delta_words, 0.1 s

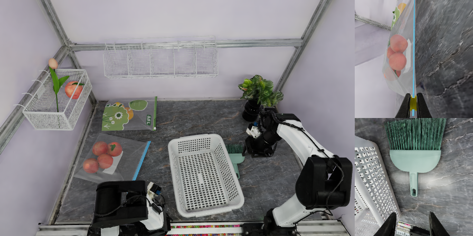R 310 748 413, -29 96 0, 96 29 -2, 45. L -200 823 279, -46 30 84, 43 90 -9, 7. Camera 875, 0 77 64, 100 1 0

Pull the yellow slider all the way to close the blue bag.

R right 0 open 1 L left 7 up 6 cw 1 tipleft 4 close 7
